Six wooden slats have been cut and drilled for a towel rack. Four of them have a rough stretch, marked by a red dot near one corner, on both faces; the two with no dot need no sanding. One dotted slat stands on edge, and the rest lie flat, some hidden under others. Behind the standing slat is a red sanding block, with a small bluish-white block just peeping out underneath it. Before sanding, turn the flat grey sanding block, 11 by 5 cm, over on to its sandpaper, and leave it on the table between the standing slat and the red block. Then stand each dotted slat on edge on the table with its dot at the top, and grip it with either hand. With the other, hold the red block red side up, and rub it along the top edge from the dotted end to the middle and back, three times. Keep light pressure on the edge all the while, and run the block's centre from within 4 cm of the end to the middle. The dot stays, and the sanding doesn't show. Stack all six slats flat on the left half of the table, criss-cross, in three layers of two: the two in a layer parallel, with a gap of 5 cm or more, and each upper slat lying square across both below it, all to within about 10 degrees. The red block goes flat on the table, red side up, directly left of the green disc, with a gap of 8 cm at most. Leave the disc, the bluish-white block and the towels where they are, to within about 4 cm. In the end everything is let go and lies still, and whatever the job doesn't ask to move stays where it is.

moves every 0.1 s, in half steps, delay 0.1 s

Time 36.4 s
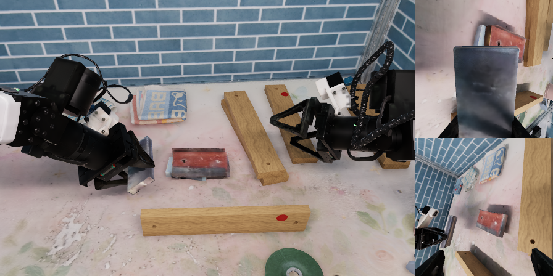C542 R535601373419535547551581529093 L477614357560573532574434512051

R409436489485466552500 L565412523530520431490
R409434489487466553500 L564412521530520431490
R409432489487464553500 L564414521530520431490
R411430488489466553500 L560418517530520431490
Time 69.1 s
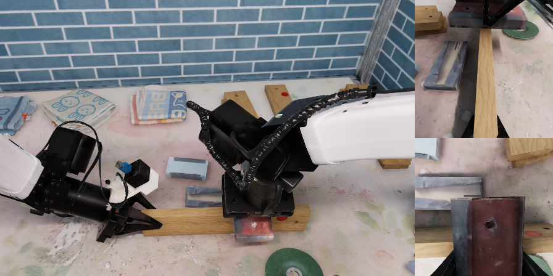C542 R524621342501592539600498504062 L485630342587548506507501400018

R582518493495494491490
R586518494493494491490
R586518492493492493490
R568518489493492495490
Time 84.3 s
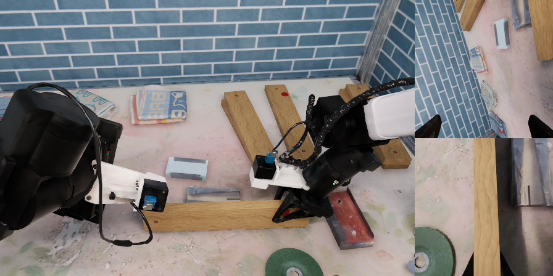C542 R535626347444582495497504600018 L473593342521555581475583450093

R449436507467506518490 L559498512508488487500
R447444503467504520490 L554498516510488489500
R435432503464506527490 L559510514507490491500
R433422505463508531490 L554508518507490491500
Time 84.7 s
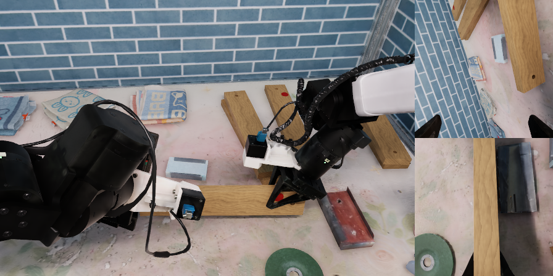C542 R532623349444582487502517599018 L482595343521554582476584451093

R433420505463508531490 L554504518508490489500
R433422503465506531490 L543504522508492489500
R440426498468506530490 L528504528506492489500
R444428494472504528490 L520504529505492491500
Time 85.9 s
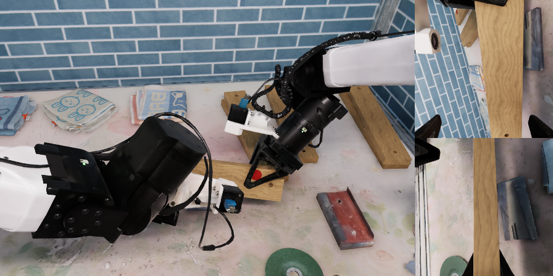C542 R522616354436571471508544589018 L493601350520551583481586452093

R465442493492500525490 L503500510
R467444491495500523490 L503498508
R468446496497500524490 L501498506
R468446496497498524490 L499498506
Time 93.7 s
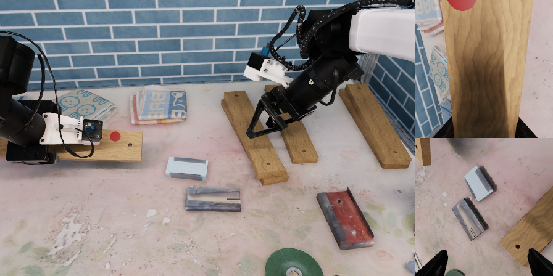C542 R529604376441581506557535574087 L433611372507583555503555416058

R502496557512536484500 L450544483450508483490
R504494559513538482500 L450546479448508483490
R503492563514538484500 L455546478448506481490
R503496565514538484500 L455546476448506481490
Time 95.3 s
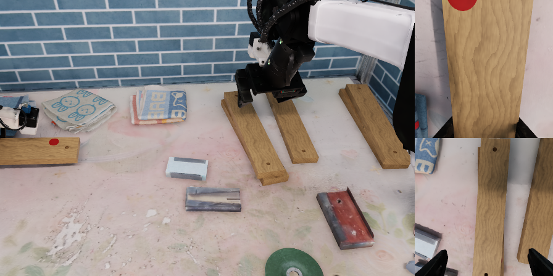C542 R532607401486591540596503527087 L398627380508599514514513402058

R498524532509514493500 L533532452476504481490
R496518530511510495500 L533528454478504481490
R494516529510508497500 L528520457480502483490
R492522525510506499500 L521508465486502488490
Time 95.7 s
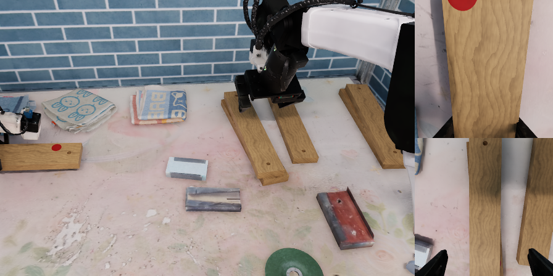C542 R532609402490591540597501523087 L399630378512599510513508401058

R493528523508506499500 L513502478491500493490
R493532519506506497500 L508498485495500495490
R494532517505504497500 L503498492
R494530515505504497500 L501498496
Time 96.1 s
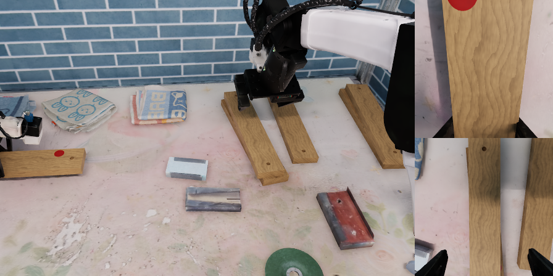C542 R532610403490590542598501522087 L402631374516599505513503401058

R494528513505504497500
R496526514505504497500
R496524512505504497500
R496524514505504497500
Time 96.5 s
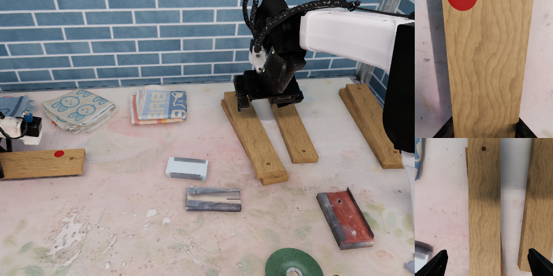C542 R532611403490590542598501521087 L402631374517598504513502401058

R497522510
R497514508
R499504504
R499496504
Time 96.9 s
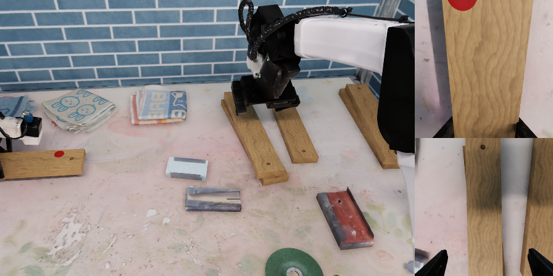C542 R531614405492590544598499520087 L402631374517598504513502401058

R500496502
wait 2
R500510498 L504504501500498500490
R498520498 L508512499498498498490
R498544498 L508522501499496496490
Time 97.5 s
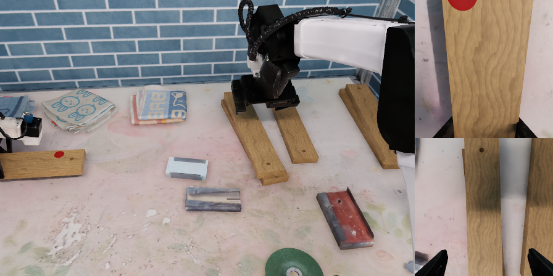C542 R532615405492589544598499520087 L402632373517598503513501401058

R498556500 L507526505
R496556501 L507528507
R495550505 L507530507
R495540507 L505530507
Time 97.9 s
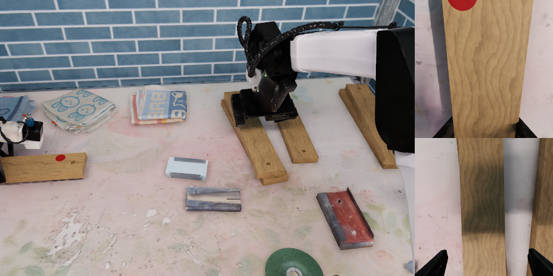C542 R532624404493590542598498520087 L402634373518598504513501401058

R495530509 L505530509
R495520507 L505526507
R495518505 L505522507
R497518504 L505520507
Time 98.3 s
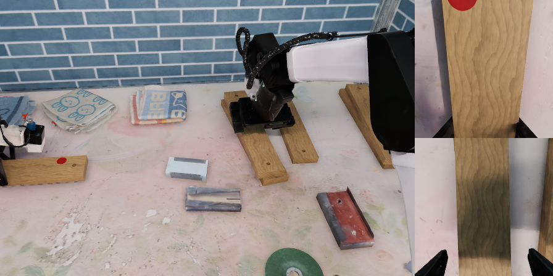C542 R531627404492590544598499520087 L402636373517598504513502401058

R498522502 L505520505
R498522500 L505518505
R498520500 L508516503
R500514500 L505514505500498498527
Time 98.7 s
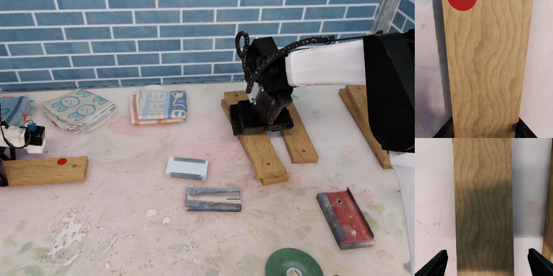C542 R531630405492589544598499520087 L402636373517598504513502401058

R500510500 L503514506500498498527
R500508498 L501512506500498500524
R500508498 L497512504
R500508498 L495512503
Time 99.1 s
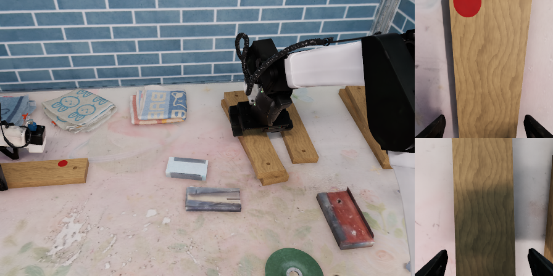C542 R531630405492589545598499520087 L403636374518598505513503401084

R500506498 L498512502
R500506498 L498512502
R500506498 L497512504
R500504498 L498512502
L498512502
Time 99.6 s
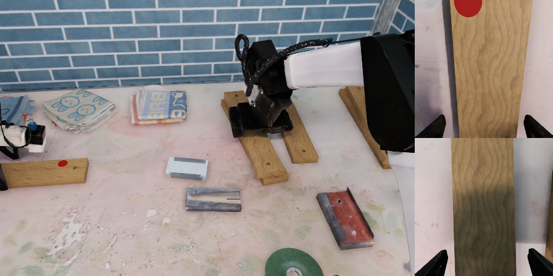C542 R531631405492589544598499520087 L403636374518598505513503401084

L498510502
L496508501
L496504501
L496500501
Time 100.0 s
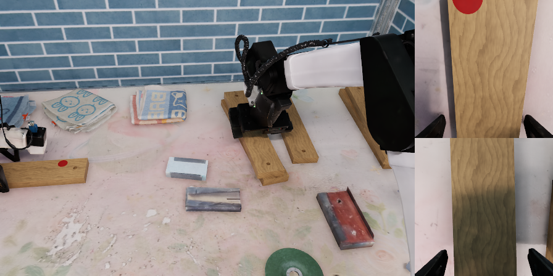C542 R531631405492589544598499520087 L403638374518598504514502401084

L497498504
L498498502
hold
hold
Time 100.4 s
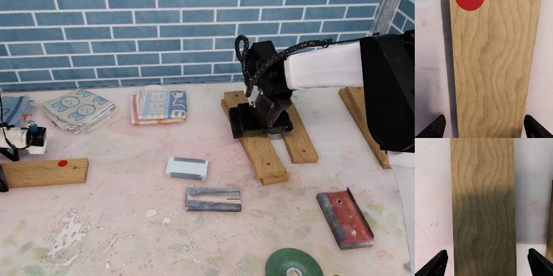C542 R531631405492589544598499520087 L402638374518598505514502401084

hold
R500498500500498500460 L500480498
R500500500500498500460 L502462498
R500500500500498502460 L512436498497498495500
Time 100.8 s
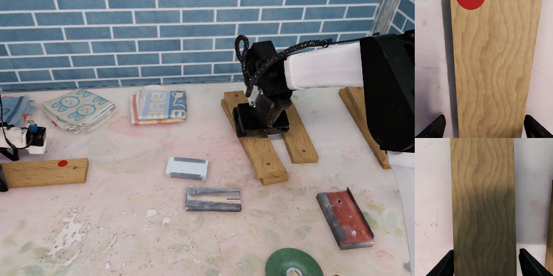C542 R531631405492589544598499520063 L402638375517598505514502401084

R500500500500500500460 L523416493493494491500
R500500500500500500460 L526420487493492491500
R500474502502500502460 L551422481487486480500
R497448506 L576422476480480469500
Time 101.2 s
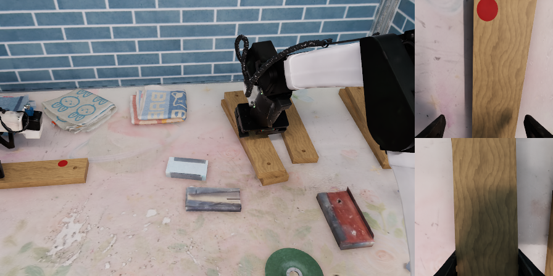C542 R531631405492589544598499520058 L403629376519598503518499402084

R496424499501500506490 L596416481475472462510
R495400493501500510490 L604420480472468456510
R490406486501500522490 L607432473466466453506
R483410479502502533490 L605444468462466452500
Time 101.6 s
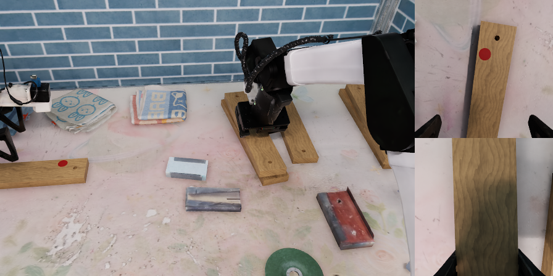C542 R531629403492591540598500520058 L415616377533594500529490405093

R482414483503502533490 L581462469467472461500
R478412483507504539490 L582462475467472461500
R474408484507504547490 L588458480467470459500
R471404480508506556490 L595460485466466455500
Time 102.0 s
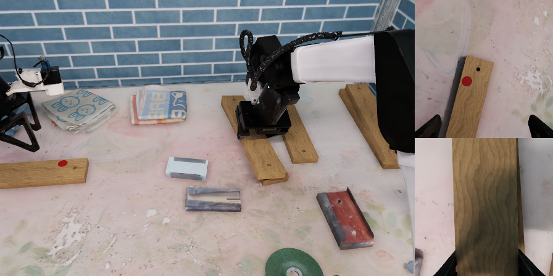C542 R529627397483592535597511519058 L425612375547588494537474411093

R464400481508506562490 L603464484464466453500
R458396484511506564490 L603468484462466452500
R453392487513504566490 L601474486460464452500
R451388489515504567490 L599478486459464450500
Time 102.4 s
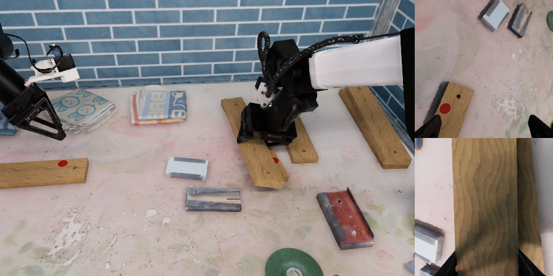C542 R527625389463588531593534512058 L440607374565576491543453423093

R449384493515502569490 L599478488459464450500
R448380495516502571490 L596476495465464451500
R448376497518502571490 L595472499466464453500
R448372495520502572490 L594464503470462453500
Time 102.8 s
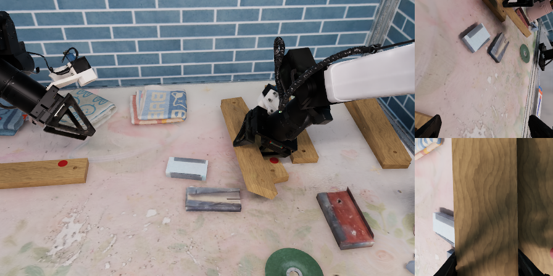C542 R524623382446579529583555504058 L454608371580559488543430443093

R448368497522500572490 L594454507474462454500
R448364497522500574490 L591442511478462453500
R450360499524500574490 L589436514480462453500
R452356499526500574490 L586438518481464451500
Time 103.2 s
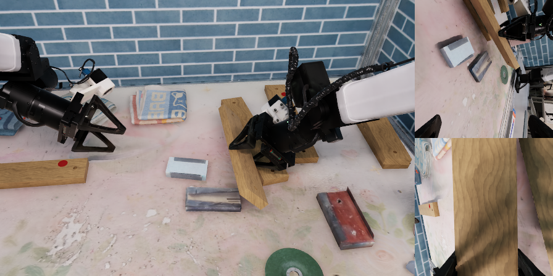C542 R521621376432568529570571497058 L466608370589545493539416463093

R452354499528498575490 L586438520481464451500
R458358510532496561490 L559440524491476460500
R458356508534496561490 L561436529493474461500
R466360515538494548490 L543436524500482468500
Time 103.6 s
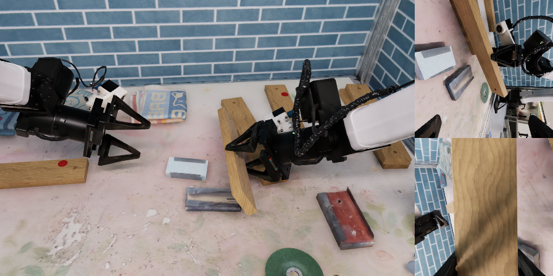C542 R517618372421553531552585489058 L477607370595530503531406483093

R465358505537494554490 L556434518499480465500
R464356497536494560490 L568428516497476461500
R460354484535494566490 L579424513494472459500
R463358491537492554490 L561428515501476466500
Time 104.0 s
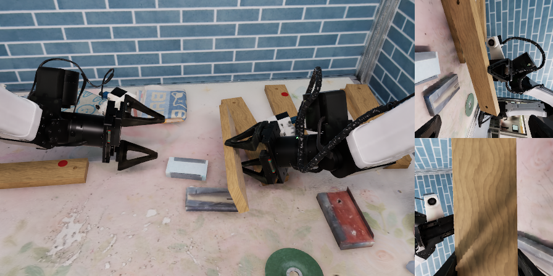C542 R516615370416540536537592484058 L485605371597520511520402495093

R467362502541488542490 L538438515504480472500
R471366506543490538490 L534452517503482476500
R476376501541492538490 L536460517505484480500
R475388490537492538490 L539470513504486484500
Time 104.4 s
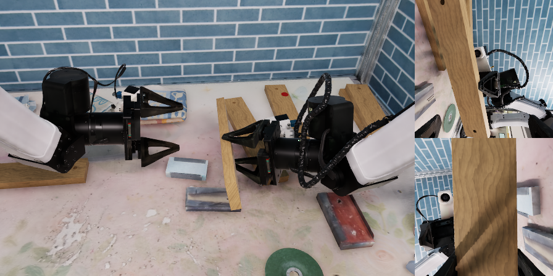C542 R513609368411527538523596485058 L494599372598509518509400501093

R475398488533492535490 L537476509504488486500
R479402493534492531490 L527476508506490489500
R482404498535492527490 L518476513510490489500
R486404500537494525490 L516476512511492491500
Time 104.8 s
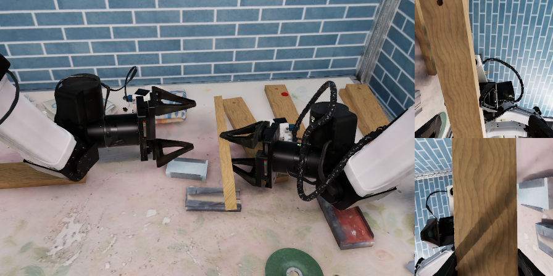C542 R511607366409518538513598484058 L500599373597506522505400505093

R486408498537494523490 L516476512513494494500
R486412496535494521490 L519472511513496494500
R486416496533494521490 L519472511513496494500
R488414498536494519490 L517476510513496496500
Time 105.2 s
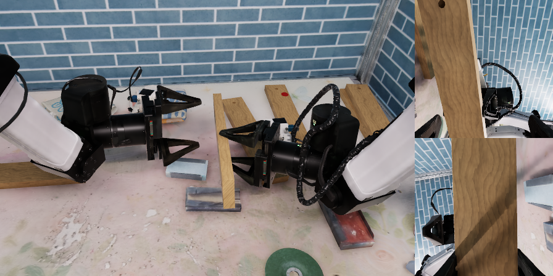C542 R510606366409515538509598484058 L502598374597505523504400506093

R490416501536494519490 L509480507513496496500
R492418503536496517490 L505480507513496496500
R492420501536496515490 L501482504511496495500
R492422501535494513490 L501482504511498495500
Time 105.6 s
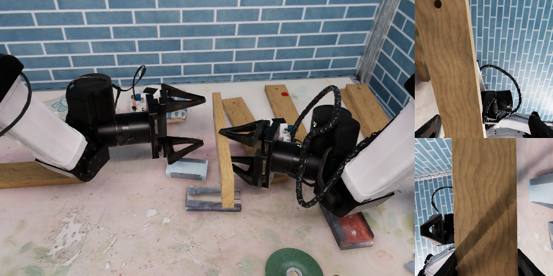C542 R510605365409512539507599484058 L504598374597505524503400506093

R492422501535494513490 L502482502513498496500
R492424503535496513490 L502482502513498496500
R494426503533496513490 L502482502513498496500
R495434505529498510490 L500486502508500497500
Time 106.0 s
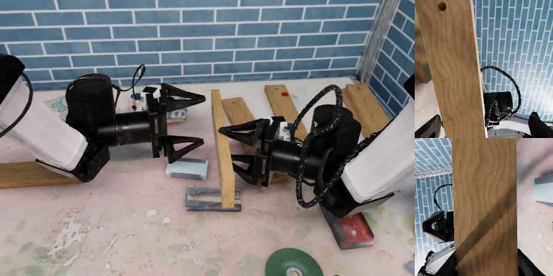C542 R510603365408510538505599487058 L504597375597503524502400504093

R497442506525498510490 L500492500
R499456506519500507490
R499474504512502504490
R502494502
